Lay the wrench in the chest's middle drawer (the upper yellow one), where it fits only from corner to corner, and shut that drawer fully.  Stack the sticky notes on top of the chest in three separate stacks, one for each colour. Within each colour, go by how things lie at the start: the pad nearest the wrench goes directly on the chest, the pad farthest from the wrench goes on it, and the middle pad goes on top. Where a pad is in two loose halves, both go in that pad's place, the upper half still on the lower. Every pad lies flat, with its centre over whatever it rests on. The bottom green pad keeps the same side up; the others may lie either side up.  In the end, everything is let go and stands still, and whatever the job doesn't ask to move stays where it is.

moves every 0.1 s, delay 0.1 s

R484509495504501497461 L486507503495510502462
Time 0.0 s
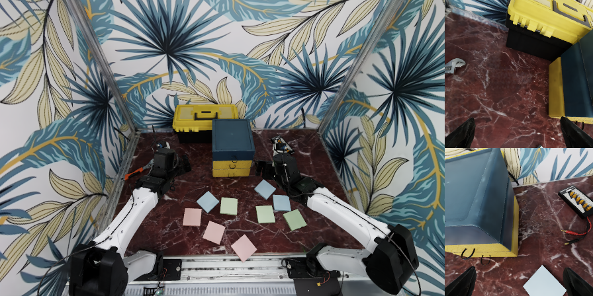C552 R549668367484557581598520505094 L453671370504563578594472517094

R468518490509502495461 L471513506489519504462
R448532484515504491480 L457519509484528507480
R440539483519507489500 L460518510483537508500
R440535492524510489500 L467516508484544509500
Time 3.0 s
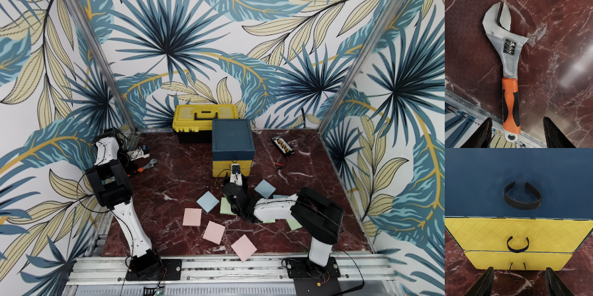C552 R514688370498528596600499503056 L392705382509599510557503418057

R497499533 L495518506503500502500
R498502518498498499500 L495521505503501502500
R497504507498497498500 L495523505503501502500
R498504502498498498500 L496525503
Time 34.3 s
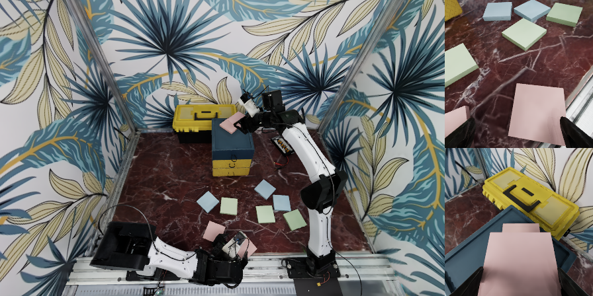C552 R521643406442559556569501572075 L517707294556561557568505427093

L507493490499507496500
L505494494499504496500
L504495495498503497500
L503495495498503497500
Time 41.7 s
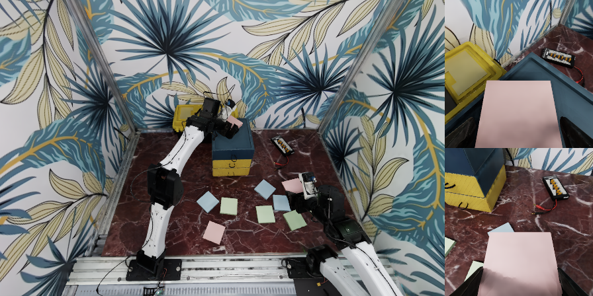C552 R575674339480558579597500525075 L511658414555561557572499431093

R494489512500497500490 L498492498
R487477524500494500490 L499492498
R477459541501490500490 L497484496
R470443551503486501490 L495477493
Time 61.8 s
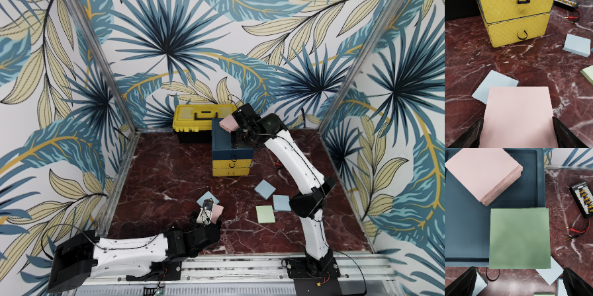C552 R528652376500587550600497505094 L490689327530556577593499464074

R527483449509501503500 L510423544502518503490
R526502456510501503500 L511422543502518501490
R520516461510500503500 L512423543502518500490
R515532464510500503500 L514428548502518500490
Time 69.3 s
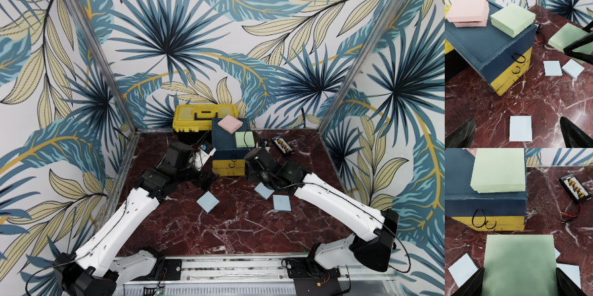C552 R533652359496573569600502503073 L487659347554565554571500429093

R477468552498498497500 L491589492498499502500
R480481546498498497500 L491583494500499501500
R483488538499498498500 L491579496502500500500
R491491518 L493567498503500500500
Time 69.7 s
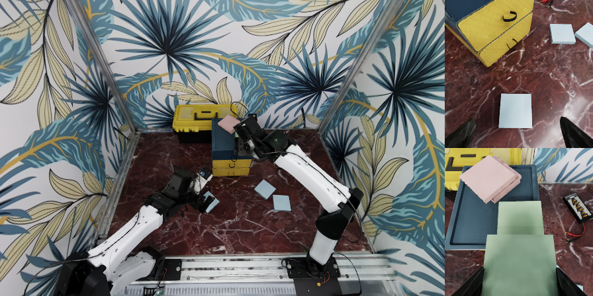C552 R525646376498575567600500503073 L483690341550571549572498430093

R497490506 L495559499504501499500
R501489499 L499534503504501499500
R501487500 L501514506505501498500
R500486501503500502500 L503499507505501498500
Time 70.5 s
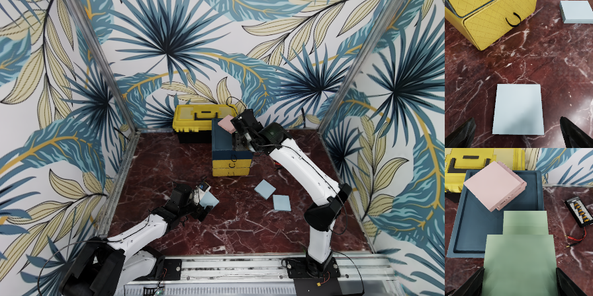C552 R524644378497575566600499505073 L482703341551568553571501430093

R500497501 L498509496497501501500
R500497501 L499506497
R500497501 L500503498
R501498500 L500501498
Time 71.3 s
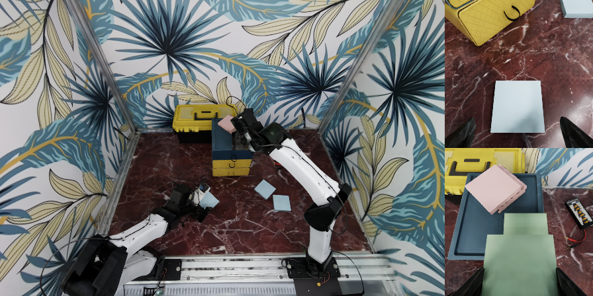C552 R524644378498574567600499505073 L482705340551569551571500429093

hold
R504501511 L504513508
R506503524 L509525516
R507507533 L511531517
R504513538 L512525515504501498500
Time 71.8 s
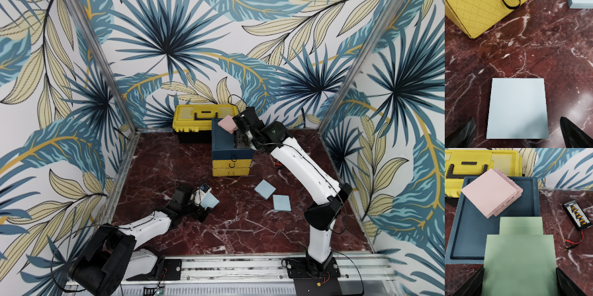C552 R527642381499573568600499503073 L482712341549573547571498429093

R497526527497498500500 L512506514508501496500
R491532516497497500500 L507505506505500497500
R489532508497497501500 L503505500
R490531504498497501500 L502505498
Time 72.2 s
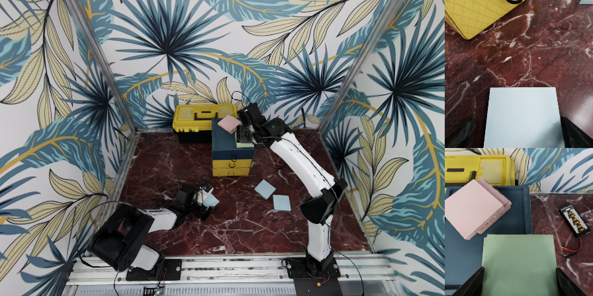C552 R530651390502575567600496501073 L484715345551569551570501429093

R492513503501497503500 L501505497
R494505500500498503500 L501505497
R494504500499498502522 L500506497498499501473
R494504499498498501522 L500505497498499501473
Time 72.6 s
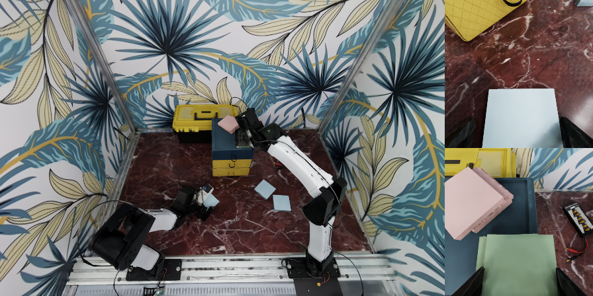C552 R529653390501573568600498501080 L485715345552568551570500428081

R495504499498498501514 L498505498498498501485
R495505498498498501500 L497505498498498501493
R496505498498498501500 L497505498498499501493
R497504499 L497505497498499501493
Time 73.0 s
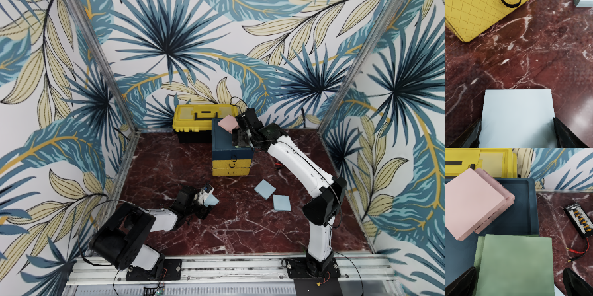C552 R528653390499573568600499502094 L485715345552568552570500429074

R498504499 L498505497
R499504499 L498505497
R499496497 L498505497
R500489494 L498505497
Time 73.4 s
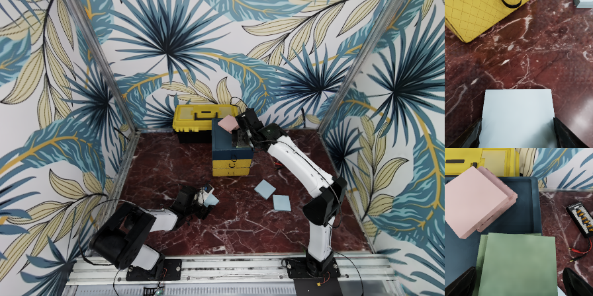C552 R528653390498574568600500503094 L485715345552568552570500429074

R501480486 L498505497
R500475479 L498505496
R504478464 L499487497498499501490
R510477452 L499470498498498501490
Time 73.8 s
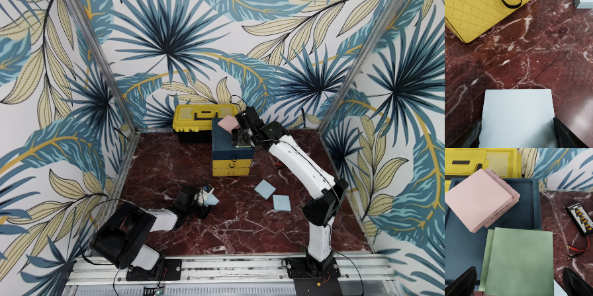C552 R526649386497575566600499506094 L485715345552568552571500429074

R522491453503503500500 L503443505498490501490
R531505460505505501500 L510417518501483500490
R536524470507506501500 L515398528504476498490
R533531479509506503500 L510396528504471498490
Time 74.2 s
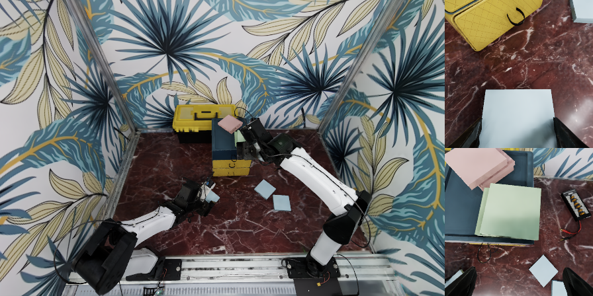C552 R535653369499576565600496506094 L489697347545570555578500437074

R532536480511506504500 L504403524501468500490
R533535480513506505500 L499405522501467500490
R536535479515506506500 L499411527501467500490
R537536479515506506500 L498420531501467501490
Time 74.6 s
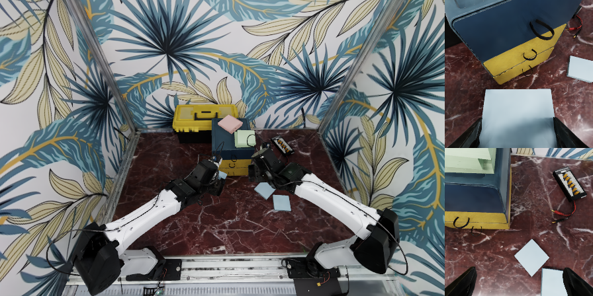C552 R547673356501575567600495505094 L495667356528570566592501460074

R538538478515506505500 L499435542501467501490
R539540479515506505500 L501446551502468501490
R539541479515505504500 L500462551502472500490
R539541479514505504500 L499472548503476500490
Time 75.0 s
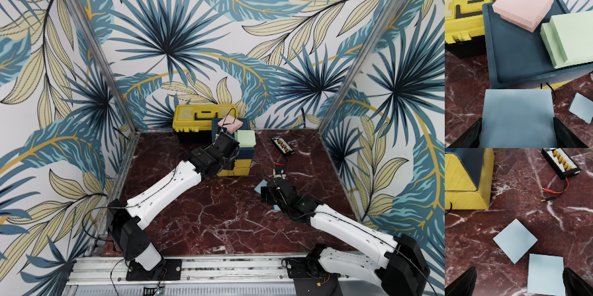C552 R561692344501570572600496501094 L501653371506572570599503488074

R535535482514505503500 L492478529504484499490
R531530485513505503500 L489478515505490498490
R518513495511504502500 L488477503505494498490
R509499503508503502500 L493474503507496497490
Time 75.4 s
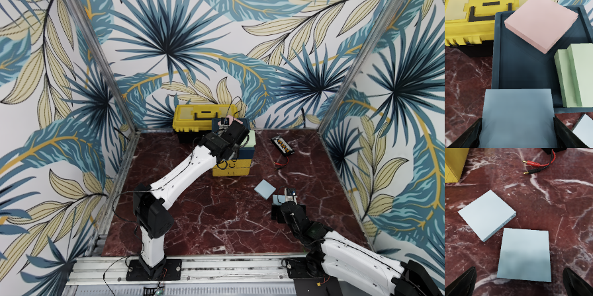C552 R572707335502564577600498499094 L500654377496574567600506500074

R501488509507503502500 L495472505508497496490
R502490508505503501500 L497473506508498496490
R502492506504503500500 L498475506507499496490
R503493505503503500500 L498480504506499496490
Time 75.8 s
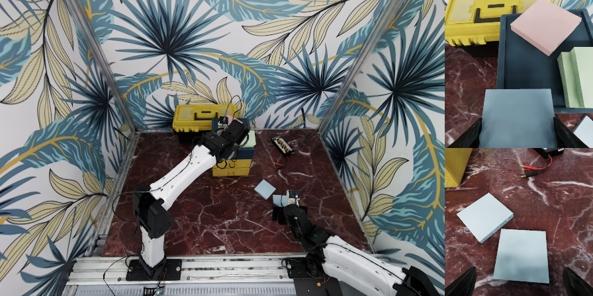C552 R572705336501561579600500499094 L500651378495572569600505502074

R503495504503502500500 L498486503504500497490
R502496503 L499490501503500498490
R501497502 L500493500
L501496500
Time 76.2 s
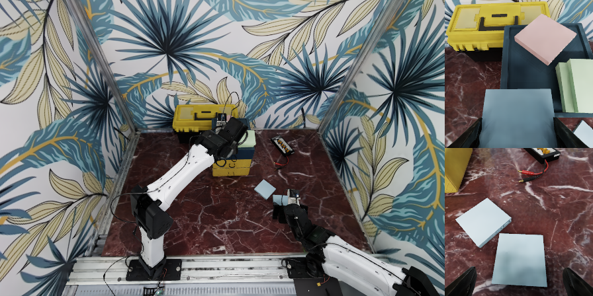C552 R572704337502559581600500497094 L499648379496570571600503503074

L501499500
hold
hold
hold
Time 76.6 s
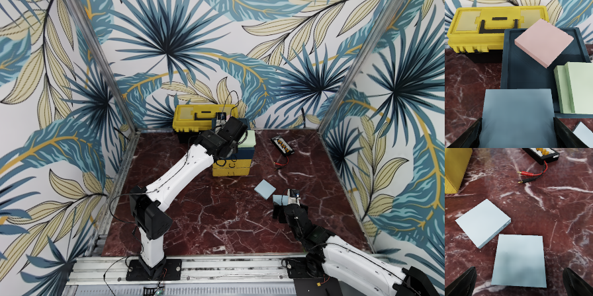C552 R572704337503559581600500497094 L499647379496569572600502503074

hold
L501502499
L501502499
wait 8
R497507503499501500500 L498503515
R494513507 L497505529
R495517510500503500500 L498514533
R497517511501503501500 L501528530
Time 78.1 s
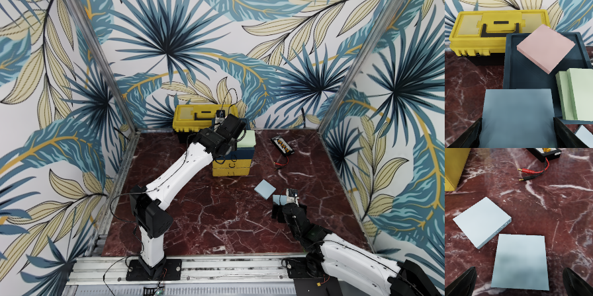C552 R572707338504561579600498497094 L497646383496568573600502504074

R500512511504504503500 L506538518
R501509511505504504500 L510540511498502500490
R500507509505502504500 L510528507
R499508507504501503500 L508513507
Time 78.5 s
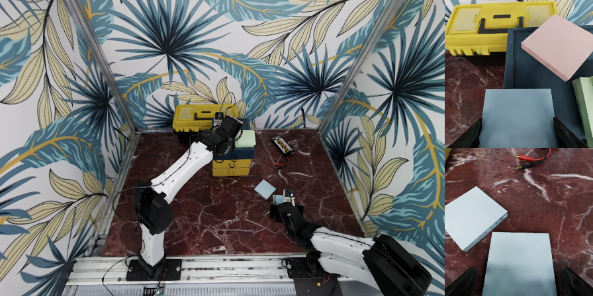C552 R572714340508562578600496493094 L496657387493570571600505504074

R499508505503500503500 L508503506501501497490
R499509504503500503500 L507502505
R501509501 L505503504
R503510498 L505504504
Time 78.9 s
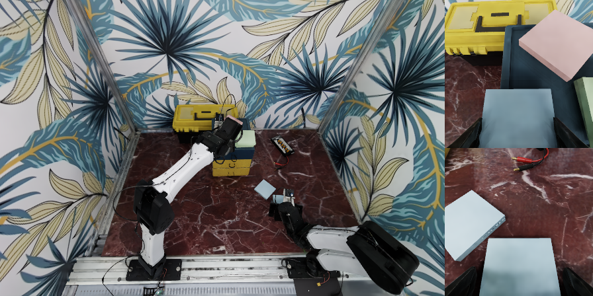C552 R572715343507558581600500491094 L497657388494569572600504504074

R503510495498498500472 L505503504500501498521
R502509494497498499472 L504503503500501499521
R500510493496498499485 L502504503500500500515
R500510493496498499493 L501505501
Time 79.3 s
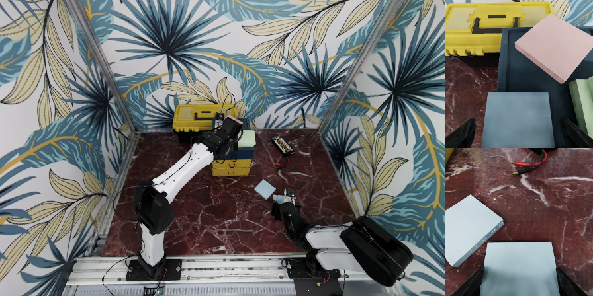C552 R573715344507557582600500491074 L498656388497568573600502503093

R501509493496498499493 L500505501
R501509492496498499493 L500504500
R501509492496498499490
R501509493496498499490
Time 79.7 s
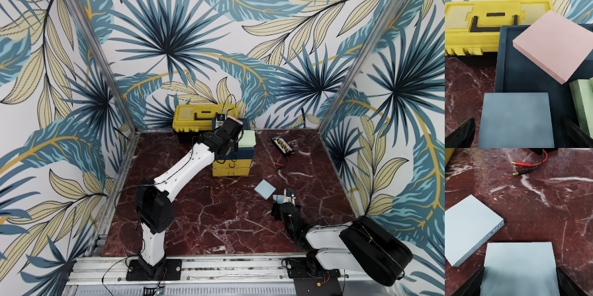C552 R573715343507557582600500492074 L498658389496569572600502503093

R502499492496499499490 L499492496
R504488491496499499490 L499486493
R491473495497499499490 L499478484
R479462502 L499475475
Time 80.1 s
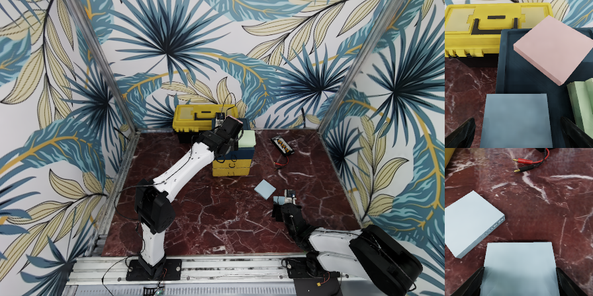C552 R573713341504559580600500494074 L498654389497568573600502503093

R458450512499500498490 L489477459
R448442516 L479474445
R444437518502504499490 L451485445501496500500
R445436518503506499490 L429497451503495500500
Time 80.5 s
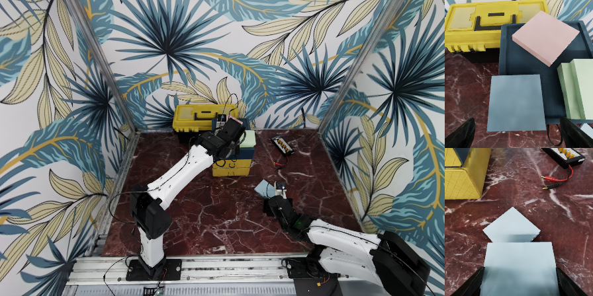C552 R556700344499562579600500502074 L497650378497570571600503500093

R447435518504507499490 L417512460504494500500
R446434518504506499490 L417516470505495499500
R445433517504505499490 L424517473506497498500
R445432517504505500490 L429517472507500498500
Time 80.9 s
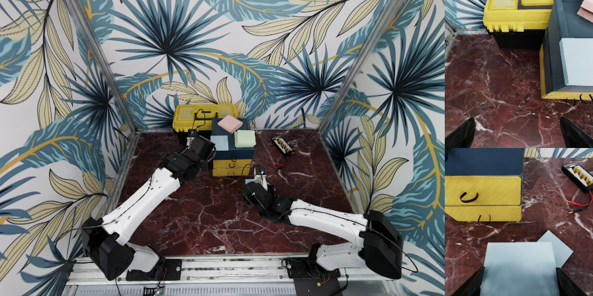C552 R531680350498563578600499503074 L466657362490570571599505510093

R445433517504504499490 L433516472507501498500
R446434516504504499490 L436516473506503498500
R452439519504503498490 L445514477505504499500
R457443523504503498490 L453515480504506499500
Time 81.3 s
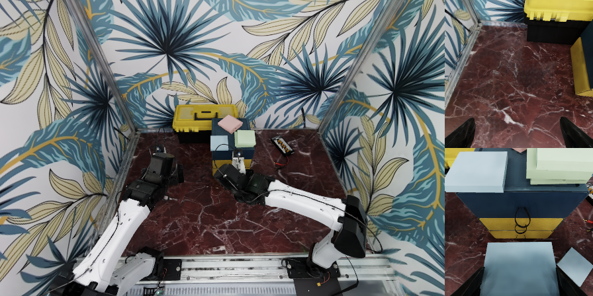C552 R512663356496562578600501505074 L442662353486567573598503517093

R470452537504502497490 L463515483504508500500
R478459549504502497490 L468515484504509500500
R492471552503501496490 L487508491504510500500
R501479553503501497490 L503502498504511500500
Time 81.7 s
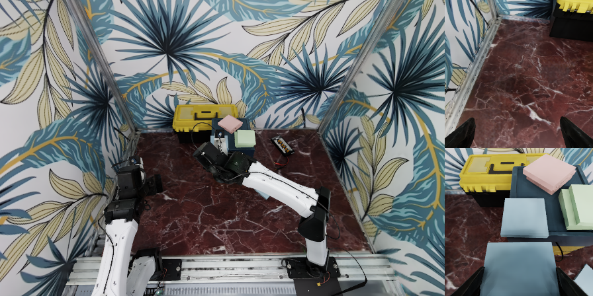C552 R497649370496561579600502504074 L422669345482566573597502522093

R505487532502499497490 L513498503504511500500
R502489514502498498490 L510499503503508500500
R500488503503499499490 L507500501502505500500
R497486501504499501490 L506500501502504499500
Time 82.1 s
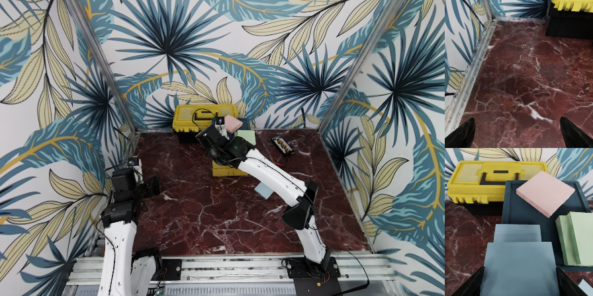C552 R500650378499563578600497504074 L424668346488565575599502514093

R496484502505500502490 L505500500502502499500
R496485502505500502490 L503499500
R496486502504501502490
R498491502503501502490
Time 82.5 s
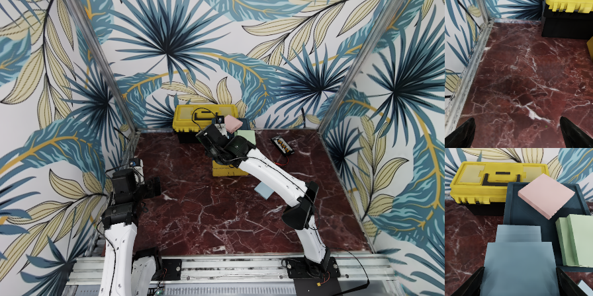C552 R499647379497562579600499505074 L425668346490564576599501513093

R500496502
R502501501
R502501501
hold
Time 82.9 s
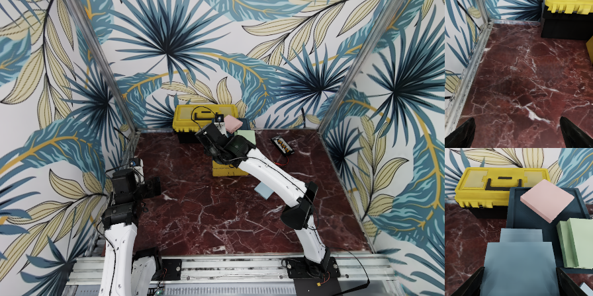C552 R498646379497561580600499505074 L425668346490564576599501512093

hold
R500498500
R500497500
R501497500
